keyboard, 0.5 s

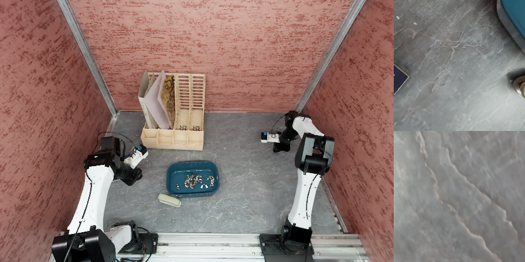R 429 877 580, -16 99 1, 25 3 97, 4. L -245 737 363, 22 93 31, 83 -1 -56, 31. Camera 896, 0 78 63, 100 0 0

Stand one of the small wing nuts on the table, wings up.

R> a1 f1 s1 x3 L> x1
